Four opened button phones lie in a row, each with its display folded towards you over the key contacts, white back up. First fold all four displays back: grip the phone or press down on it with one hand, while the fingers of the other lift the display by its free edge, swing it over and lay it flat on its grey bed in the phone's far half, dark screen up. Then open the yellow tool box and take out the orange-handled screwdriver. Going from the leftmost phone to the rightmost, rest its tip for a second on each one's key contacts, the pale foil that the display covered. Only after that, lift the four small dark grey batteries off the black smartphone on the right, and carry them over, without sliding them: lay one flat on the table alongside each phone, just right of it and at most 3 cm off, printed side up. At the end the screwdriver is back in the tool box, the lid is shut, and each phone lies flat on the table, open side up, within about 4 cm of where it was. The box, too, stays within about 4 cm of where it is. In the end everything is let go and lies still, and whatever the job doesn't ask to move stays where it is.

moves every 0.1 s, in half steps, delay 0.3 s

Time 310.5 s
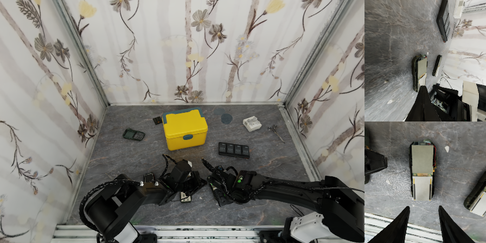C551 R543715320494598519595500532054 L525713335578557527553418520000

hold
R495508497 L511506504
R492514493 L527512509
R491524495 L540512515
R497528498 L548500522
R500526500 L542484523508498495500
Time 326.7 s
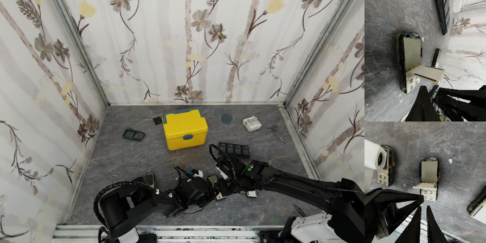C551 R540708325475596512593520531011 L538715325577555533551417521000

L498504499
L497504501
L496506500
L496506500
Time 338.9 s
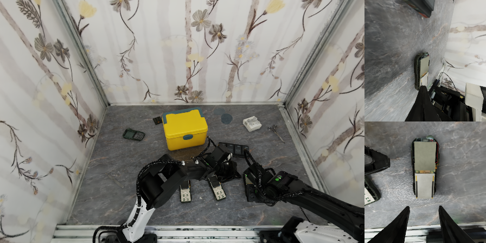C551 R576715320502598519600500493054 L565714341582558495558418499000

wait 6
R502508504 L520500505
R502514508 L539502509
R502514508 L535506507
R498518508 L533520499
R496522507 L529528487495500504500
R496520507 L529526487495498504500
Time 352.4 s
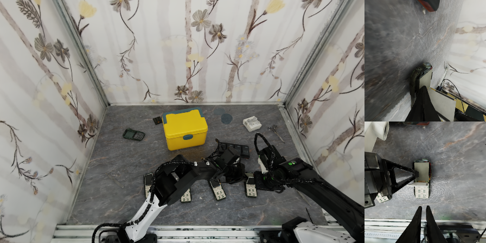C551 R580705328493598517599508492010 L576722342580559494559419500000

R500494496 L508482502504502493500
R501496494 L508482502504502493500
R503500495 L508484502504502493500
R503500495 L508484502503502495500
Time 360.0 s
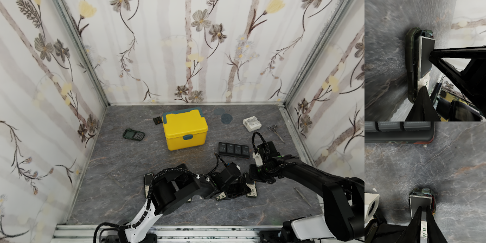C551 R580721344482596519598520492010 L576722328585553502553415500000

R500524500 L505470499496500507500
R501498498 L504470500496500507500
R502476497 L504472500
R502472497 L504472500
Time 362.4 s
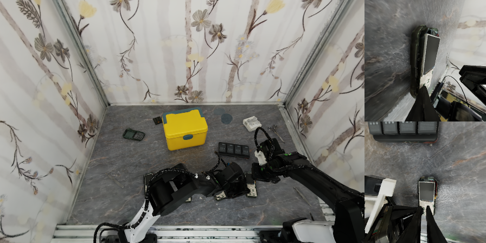C551 R578710340481596518598521493010 L574722328580560500560420504000

L510482503502500492500
L508484502502500492500
L508484502501500494500
L504488500
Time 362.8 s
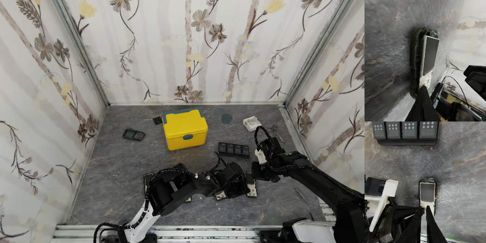C551 R578709341481596520598521492010 L574721328580560500560420504000

L502494501
hold
hold
hold
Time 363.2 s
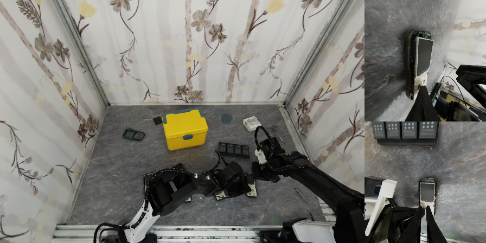C551 R578709341481596520598521492010 L575719329582558501557418502000

hold
hold
hold
hold
hold
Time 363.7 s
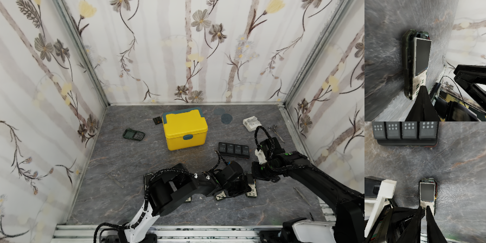C551 R578709341481596520598521492010 L575719329582557501557418503000

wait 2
R500486500 L492488498
R500470500 L485472498
R495468504501500503491 L475468503504498505540
R492474505500502504491 L467474508507494511540
R492486502499502506500 L450488517514488523540
R490490501498502508500 L435500527519484530540
R484488507497504512500 L425504532524482538534
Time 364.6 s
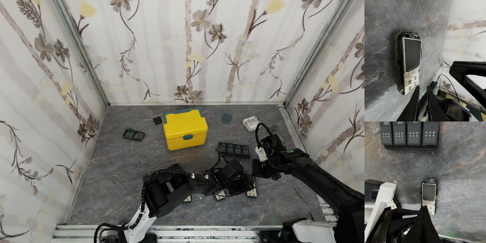C551 R578705342481596521597521492000 L576712329584555503555416501026

R478482513497504517500 L419500538528480540515
R474478520498506520500 L414502542528478542500
R471478522495508520500 L410502546529476545500
R469482521494508522500 L405504550531474546500
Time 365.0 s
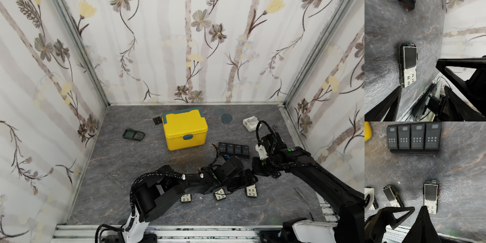C551 R577702344479595523597524492000 L570705333579560514561421497079

R468482523494508522500 L403502554532474547500
R467482524495508525500 L402498555534472548500
R465482528495508525500 L401496557535472547500
R465482531496508526500 L400494559535472547500
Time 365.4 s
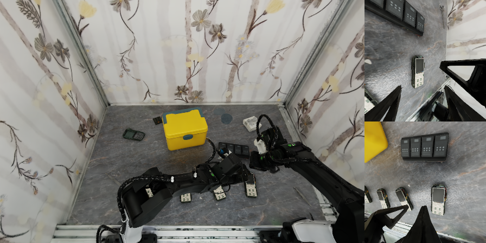C551 R573697348471593524594532490000 L561700339567567532572431494080

R463480534496508526500 L399492561537472548500
R461482537498508527500 L397492560537472548500
R459482541500508528500 L397492560537472548500
R458482543500508528500 L398492558537472548500
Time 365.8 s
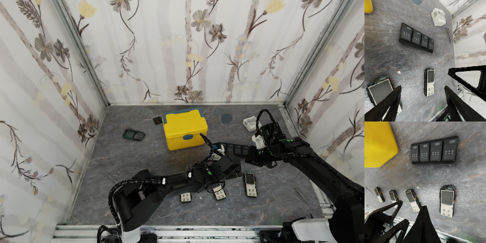C551 R568694352464590524590540486000 L550697347550570552583445494080

R460482544501508526500 L397494555536470549500
R459482545501508526500 L398500551535470551500
R460484544501508526500 L397506548533470550500
R460488539501506526500 L391510549531472549500
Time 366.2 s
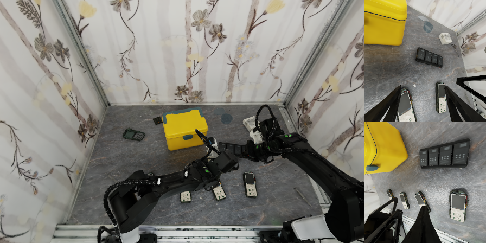C551 R563691357455586526585550482000 L539692356531565570591459496080

R460488539502506524500 L391508554532472547500
R466490529502502520500 L413506544525478536500
R465490531502502520500 L425502539524480533500
R466490533504502521500 L432506536524482533500
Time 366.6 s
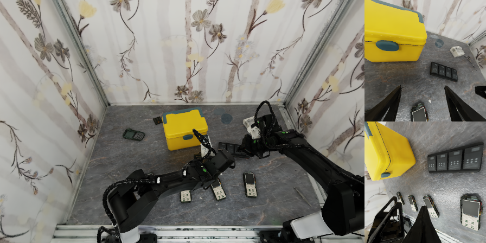C551 R559689362449581528579557478000 L527691363511556582597476504080

R465490535503504523500 L430514535524482533500
R465492535503504523500 L428520534523480535500
R463490534503504523500 L438522530518482532500
R463490534504502521500 L447524527515484530500
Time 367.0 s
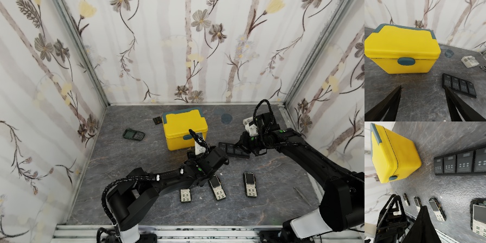C551 R555688366444577530574563476000 L517689369497545589599486510080

R462490536504502521500 L462528517508488526500
R462490540504502521500 L473530507504492521500
R461490542504502521500 L481532500499494518500
R461492542505502519500 L480534498497496517500
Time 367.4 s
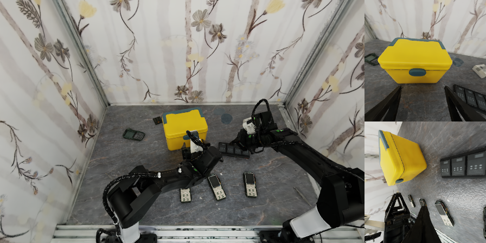C551 R552687369439573532568569474000 L510688374487534593598493516080

R461492537505502519500 L480538498495496516500
R464494537505502519500 L481540496492496516500
R465496535503502518500 L483536497494496515500
R468496534503502518500 L489522498495498509500
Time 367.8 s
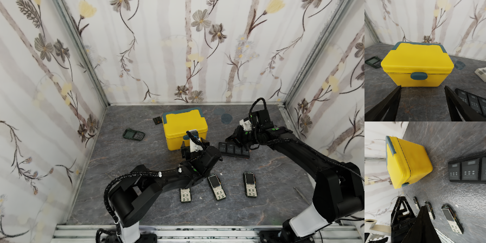C551 R547686374435568534563573473000 L510687375485531594598494517080

R469496533504500516500 L491510499497498505500
R471496529504500516500 L496504500
R476496525505500515500 L498502499
R477498523506500513500
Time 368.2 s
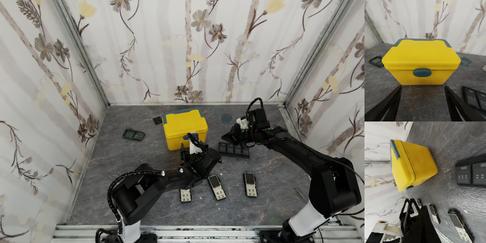C551 R544686378432564536557577471000 L508691375482532593598500518080

R478498522504500512500
R481502517503498511500
R481506517503498511500
R480504518503498511500
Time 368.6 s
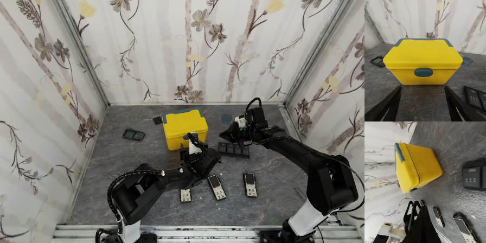C551 R541686381430560538553580471000 L507691375482532593598501519080

R481504517504498509500
R486504512502496508500
R488502509503496507500
R490502508503496507500
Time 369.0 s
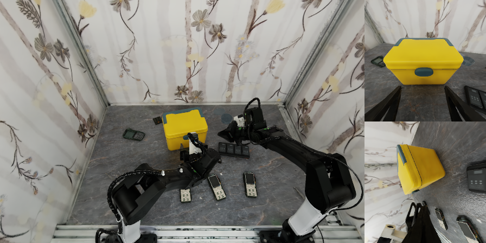C551 R540686382429558539551581471000 L507692375481533593598502519080

R490502508504496505500
R490502508504496505500
R493502508
R495502504
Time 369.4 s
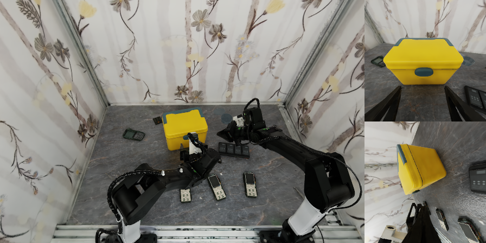C551 R539686383428557539550582471000 L507692375481533593598502519080

hold
hold
hold
hold
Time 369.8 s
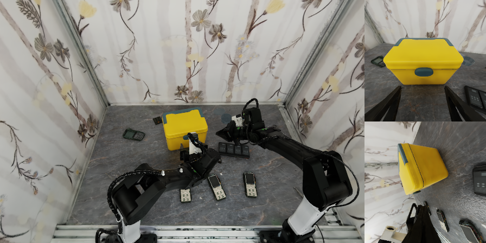C551 R538686384426556538549583473000 L507692375481533593598502519080

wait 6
R499502502498500499509 L499506509506500501495
R495502504 L496512519511500502495
R491500507 L494516526516500505495
R488498509 L485516529518498506495
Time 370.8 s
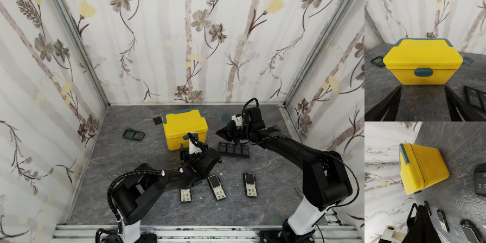C551 R538686384426555539548583474000 L507691375482532593598501519079

R485494510 L483514529519498507495
R485494510 L485508529520498505500
R487496511 L484502530516498505500
R487496511 L484498530511498504500
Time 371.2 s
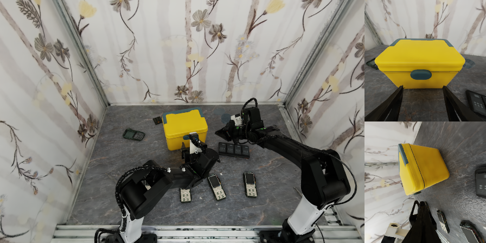C551 R537687385426555538548583473000 L508695379482527595598501519072

R491498507 L485494529508500502500
R495498504 L489494526
R498498503 L497494521
R500498504 L501494517
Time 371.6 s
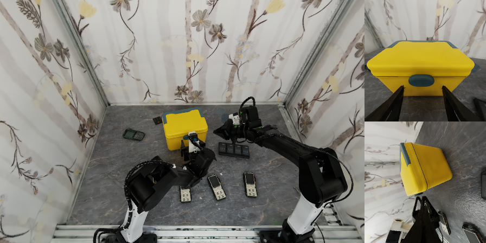C551 R535686386425555537548584474000 L506697384480521596598502520070

R500498504 L504496512
L504496509
L502498508
L503498507
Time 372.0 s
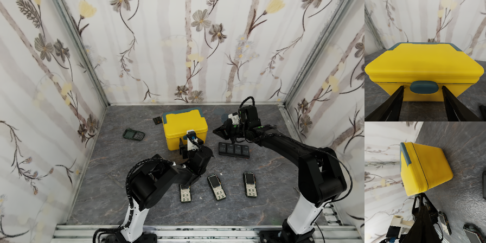C551 R535686386425555538548584474000 L505697386479519596598501522070

L503498507500504500495
L503498507500504500495
L501498505500504500495
L501498503500502500495
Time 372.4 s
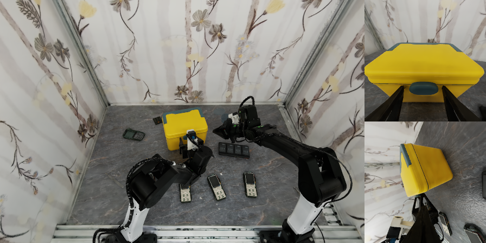C551 R535686387426556538549583473000 L505697387479519596598501521069

L502500501500502500495
L501500498500500500495
L501500498500500500495
L501500498500500500495
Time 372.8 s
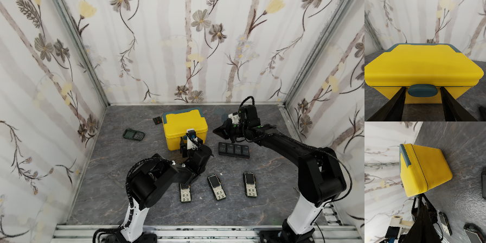C551 R535686387426556538549583473000 L505696387480519596598501520062

L501500498500500500495
L500502500500500500495
L500502500500500500495
L500500500500500500495
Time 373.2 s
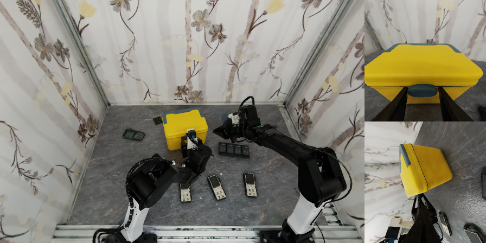C551 R535686387426556538549583473000 L505696387481519596598501519055

L498502499500500500495
L500502500499500502495
L498502499499500502495
L498494499500500500509
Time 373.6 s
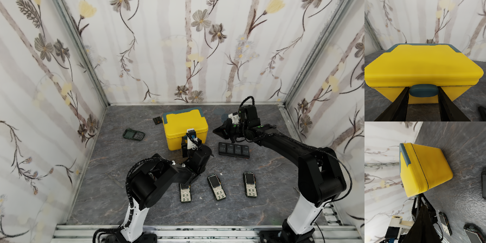C551 R535686387426556538549583473000 L505696387481519596598501519050

L498488499
L500474500
L500460500
L498436503497500501500
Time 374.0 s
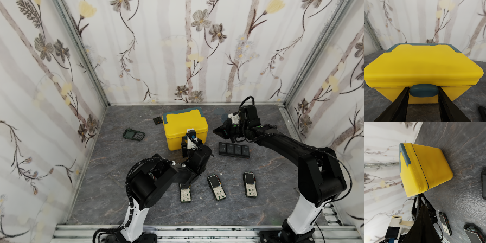C551 R535686387426556538549583473000 L505696387481519596598501519050

L496414507
L492392514
L488382521499498497500
L488406516
